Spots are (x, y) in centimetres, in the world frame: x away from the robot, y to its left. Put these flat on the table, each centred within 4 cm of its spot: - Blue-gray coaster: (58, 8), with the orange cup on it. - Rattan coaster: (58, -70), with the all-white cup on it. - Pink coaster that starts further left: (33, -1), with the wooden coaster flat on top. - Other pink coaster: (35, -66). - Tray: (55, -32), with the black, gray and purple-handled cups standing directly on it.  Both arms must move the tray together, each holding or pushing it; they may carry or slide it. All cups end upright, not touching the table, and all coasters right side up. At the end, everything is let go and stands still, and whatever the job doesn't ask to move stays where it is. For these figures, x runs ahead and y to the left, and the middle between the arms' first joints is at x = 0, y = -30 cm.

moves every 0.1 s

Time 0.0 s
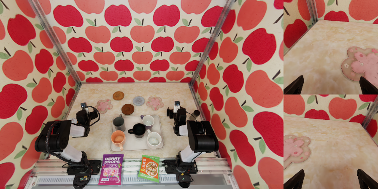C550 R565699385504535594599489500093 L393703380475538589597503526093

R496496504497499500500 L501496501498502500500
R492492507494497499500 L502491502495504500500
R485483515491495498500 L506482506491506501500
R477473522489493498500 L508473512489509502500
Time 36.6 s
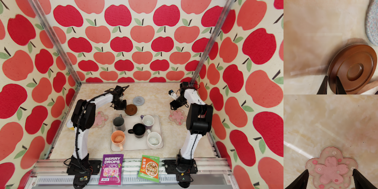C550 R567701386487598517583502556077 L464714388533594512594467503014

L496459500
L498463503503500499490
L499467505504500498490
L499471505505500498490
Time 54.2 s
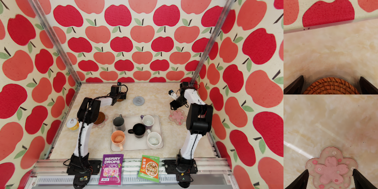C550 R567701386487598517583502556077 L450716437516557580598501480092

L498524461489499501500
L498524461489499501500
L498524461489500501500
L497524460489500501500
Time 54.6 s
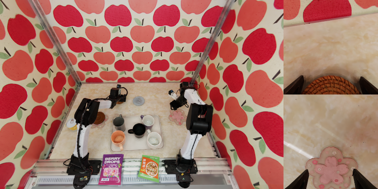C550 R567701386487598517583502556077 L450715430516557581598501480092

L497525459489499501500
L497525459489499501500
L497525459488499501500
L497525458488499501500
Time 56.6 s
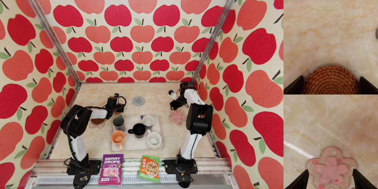C550 R567701386487598517583502556077 L448714400514566574598502480092

L503480502
L503482503
L503482503502500497500
L504481505503500497500
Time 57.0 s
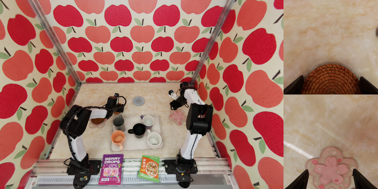C550 R567701386487598517583502556077 L448714400513567573598502480092

L504481505503500497500
L503482505503499497500
L502488504
L501496501
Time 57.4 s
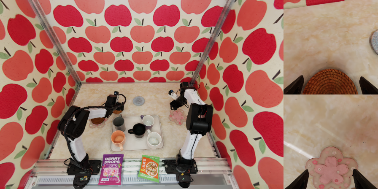C550 R567701386487598517583502556077 L449709401515564575598501480092

L500502499
L500503498
L500502499
L500502499
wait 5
L505495501499503501500
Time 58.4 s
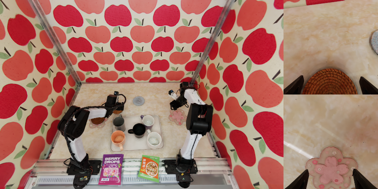C550 R567701386487598517583502556077 L449709401515565575598500481092

L510488503499506501500
L519476506499511501500
L525466509500514501500
L536461510499519502500
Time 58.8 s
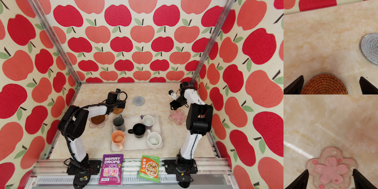C550 R567701386487598517583502556077 L455702404521565573596499472092

L544460510498522503500
L553469511497525504500
L558484511495526505500
L560513510491526507500
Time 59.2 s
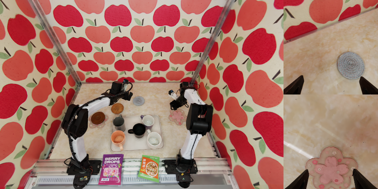C550 R567701386487598517583502556077 L472684412538561570587501452092

L560531508489526508500
L555542507490526508500
L551544506492525507500
L542545504493523506500
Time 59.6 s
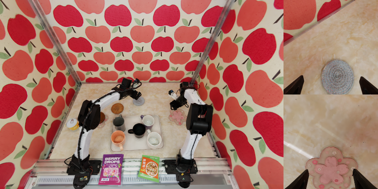C550 R567701386487598517583502556077 L489690417549566557575501434092

L537544504494521505500
L528542501495518504500
L523539500496516504500
L517537498496514503500
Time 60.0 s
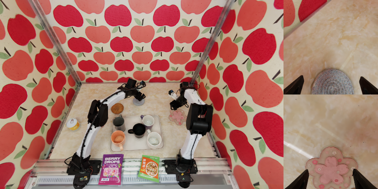C550 R567701386487598517583502556077 L499699420556569546563501423092

L515534498496513503500
L513532497496511502500
L511531497497510502500
L507527496497508502500
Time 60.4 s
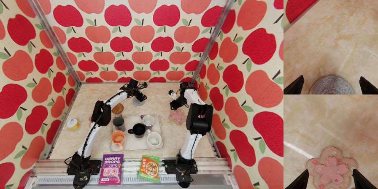C550 R567701386487598517583502556077 L503705422559570540556501417092

L505522495497506502500
L502518496497504502500
L502515496498504501500
L502515497498503501500
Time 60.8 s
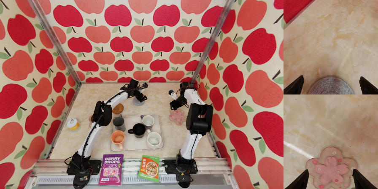C550 R567701386487598517583502556077 L504706421560570538554501416092

L502517496497503501500
L501516497498502501500
L500511498
L500504499
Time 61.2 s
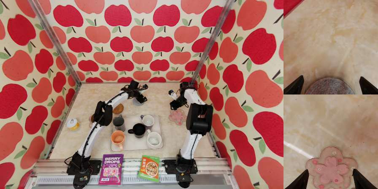C550 R567701386487598517583502556077 L505710420560571536552499414092

hold
hold
L499501499500502500500
L499501498500504499500
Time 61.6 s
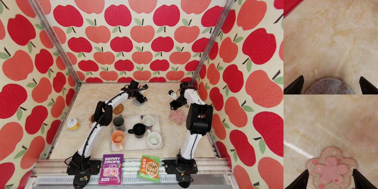C550 R567701386487598517583502556077 L505710420561571535550500414092

L499501497500507499500
L497501497501508498500
L497502497500508498500
L496502498500507498500
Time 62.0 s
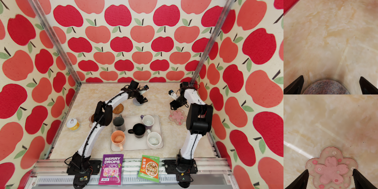C550 R567701386487598517583502556077 L507710418565570530543499410092

L495508501500504499500
L494515502
L494522503
L494525503
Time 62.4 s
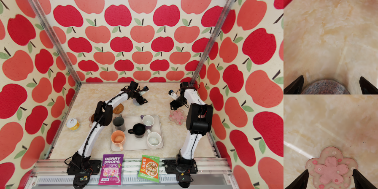C550 R567701386487598517583502556077 L506713417566570528540499408092

L494524504
L494521505
L493513505
L491512503
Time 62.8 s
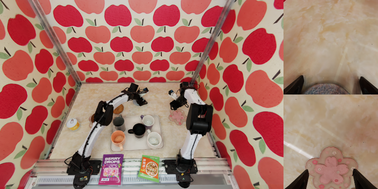C550 R567701386487598517583502556077 L507716418567568529539500408092

L487511501
L483511499498497502500
L476511496497498503500
L470512494497498504500
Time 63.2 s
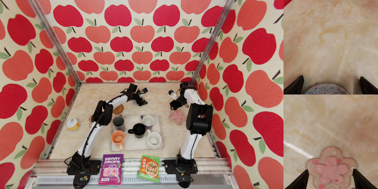C550 R567701386487598517583502556077 L506716418571565529537500407092

L463512496497502505500
L459513499497505505500
L455514501497509505500
L452514501497511505500
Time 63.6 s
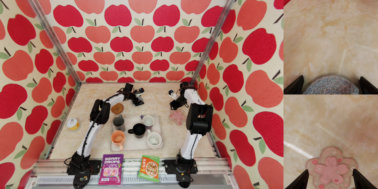C550 R567701386487598517583502556077 L498716418573564524530500405092

L450514502497513506500
L452514502497514505500
R492494501500499501500 L452514501496511504500
R485489502501497502500 L451515499495507503500
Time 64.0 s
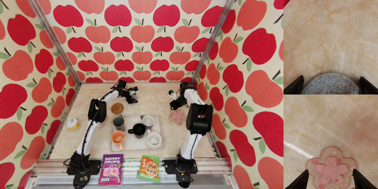C550 R567701386487598517583502556077 L487716422574564517521503402092

R472484503502495503500 L451515500495502502500
R460480505504494505500 L451515502495499502500
R463481504504495505500 L461515501495499502500
R462480504505495506514 L465515500495498503500
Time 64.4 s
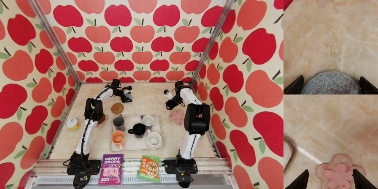C550 R557699386483597515579504562081 L474716424576563516519503402092

R462477505506496506514 L466515500495497503500
R457474507507495506508 L464515502494496503500
R451472509508494507500 L460515503494494503500
R450473509508494507500 L457515504494492503500
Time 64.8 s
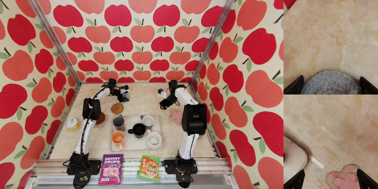C550 R544697387477596516574506567091 L466716426576563518521503402092

R451474509508494508500 L457515503494492503500
R466478508507497506500 L468515499494493504500
R465479509508497507500 L465515499494493505500
R462481510508497507500 L461515499494492506500
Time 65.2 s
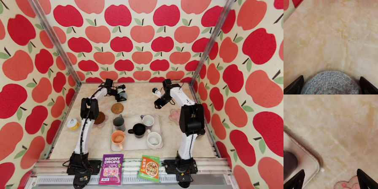C550 R533694387472595517570508571091 L461716427578560519523502403092

R454480511508495508500 L453515501494490506500
R462481510507496507500 L457515500494491507500
R462483511507496507500 L456515500494491508500
R461488510506496507500 L457515499493492508500
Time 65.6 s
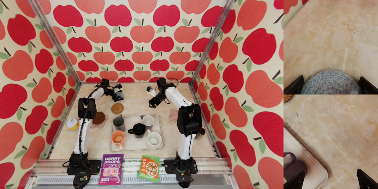C550 R522691388467592520565507576091 L453716429577559523527502404092

R454490511506495507500 L454515498493493509500
R462493510505496506500 L460515497493494509500
R461493510505496507500 L458515497493493508500
R460493510505496507500 L461516497493494506500
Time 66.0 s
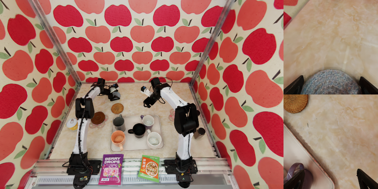C550 R511690389462590520560508579091 L445715430574562525530503405092

R452491512506495508500 L461515497493494505500
R461492510505495507500 L467515496493495505500
R460492509505495507500 L465515496493494504500
R459493510505495507500 L465516496493494504500
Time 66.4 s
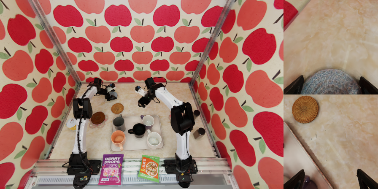C550 R499689390457588520555508583091 L436715431572563528533503406092

R452493512506494508500 L462515497493493504500
R460494509505496507500 L468515497493493504500
R459494507505495507500 L466515496493492504500
R458494509505495507500 L466516496493491504500
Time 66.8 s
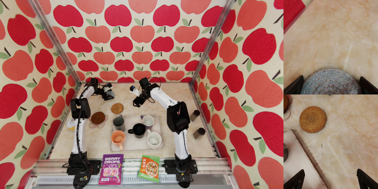C550 R489690391452586520550508586091 L429715432571564531537504407092

R451493512506494509500 L461515496492490504500
R460495509505495507500 L466515495492491504500
R459496506504495507500 L462515494492490504500
R457496508505495508500 L461515494491490505500
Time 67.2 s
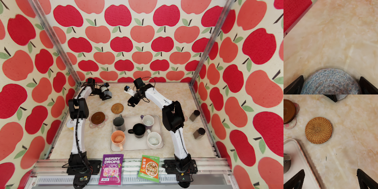C550 R477690392447583519544507589091 L423715433569563534541504409092

R450496510506494509500 L457515493491489505500
R460497506505495508500 L463515492491490505500
R459499506505495508500 L461515492491490505500
R458499507505495508500 L460515491491490504500
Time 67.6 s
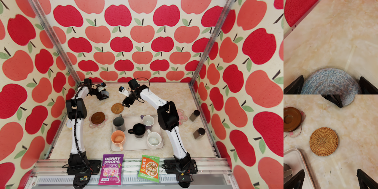C550 R466692393443580518539507592091 L416715433568564537545504411092

R450500511506494509500 L457515491491489504500
R459499507505495508500 L462515490490490504500
R460503504504495507500 L462515490490489504500
R460505505504494508500 L463515490490488504500
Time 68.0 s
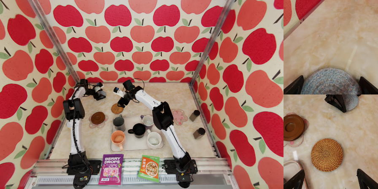C550 R455695394438577517533506594091 L409715434566564540549504413092

R454506508506494509500 L461515490490487504500
R453515505505492509500 L458515489490485504500
R455521502505492509500 L455515488489483504500
R465515503505493508500 L461515488489484504500
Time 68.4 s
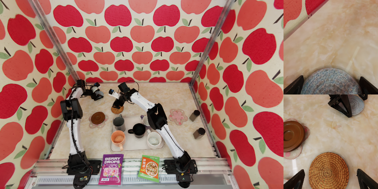C550 R444702395433573515527505596091 L402715433563563545555505417092

R472515503505494508500 L464515489488485504500
R475513505506494509500 L468515489488485504500
R477510506507494509500 L472515489489487504500
R479512504507494508500 L475515488489488504500
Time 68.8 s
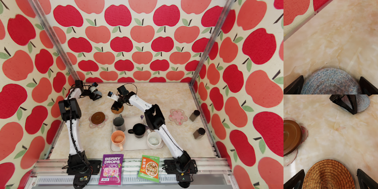C550 R439709396430570514524505597091 L399715434561563548559504420092

R483507502506495506500 L477508488489490504500
R486502500505496505500 L479501489489490504500
R489500499504496504500 L481496489489491504500
R491501499503497503500 L482491489489491504500
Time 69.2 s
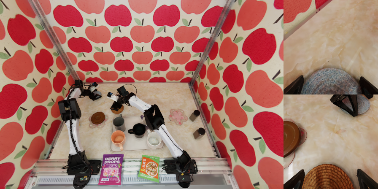C550 R438710397428568514522503597091 L398715434559565548561504421092

R492502498503497503500 L483488490490492503500
R492502498502497502500 L486486492492493502500
R493503498502498502500 L488485493494494501500
R495502498 L490484495496495501500
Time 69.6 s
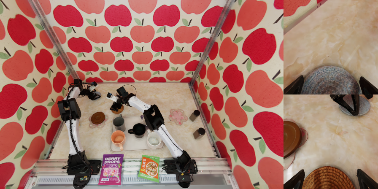C550 R436710396427566514520502598091 L396714432556569545563499423092

R497499500 L491482497497496501500
L491478499498496501500
L492479499499496501500
L492487497498496501500
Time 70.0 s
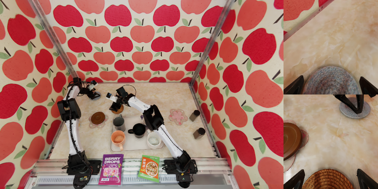C550 R435710396426565514519501598091 L395711432555570546564500423092

L493492495497496500500
L493491496498496500500
L493491496498497500500
L493491496498497500500
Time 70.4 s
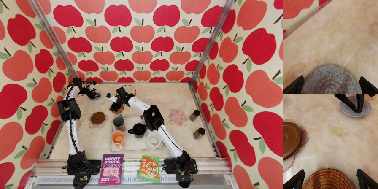C550 R435711396426566514519501598091 L395711432555570545564499423092

L493490497499497501500
L494490499
L496489500
L499490501
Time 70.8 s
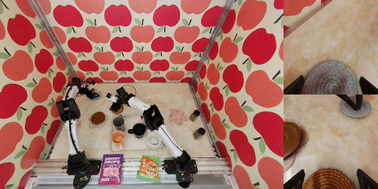C550 R435711396426566514519501598091 L394710431553571546566498425092

L501494500
hold
L501502499
L501502500
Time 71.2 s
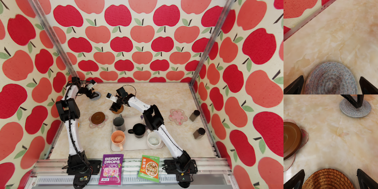C550 R435711396426566514519501598091 L394709431553571546567498425092

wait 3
R497499498
R494499494500499500500
R495505495
R495512496
R496518497
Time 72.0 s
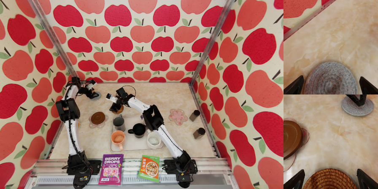C550 R435712395426566513519502598092 L394709431553571546567498425092

R496520499
R496522499
R496523500
R498520499
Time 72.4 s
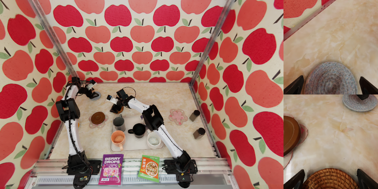C550 R435715395426566513519502598092 L394709431553571546567498425092

R499516499
R502513499
R507513498
R515513497499500497500
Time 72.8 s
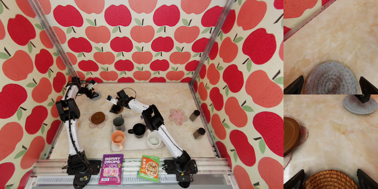C550 R434716395423563514518500598092 L393709431553571546567499425092

R523513496498499496500
R532515497498495495500
R539516502498492495500
R546516507498490495500 L502494495
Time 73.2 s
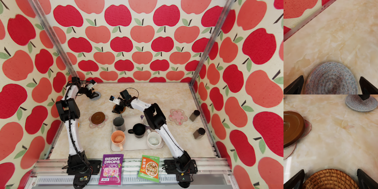C550 R439716394422562510513501599092 L393709431553571546567499425092

R552517509498488495500 L505488490499499500500
R553517508498488494500 L509475481499498501500
R552517507499488493500 L510461479501497502500
R539517503498491493500 L508462486502497502500
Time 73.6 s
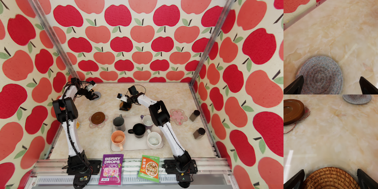C550 R455716400421562502503500600092 L396704424552573544568495427092

R533518501498492494500 L510464486503497502500
R528518500497493496500 L513472481501497502500
R528518501497493497500 L515477471497496502500
R528518503496494497500 L516474471499496502460
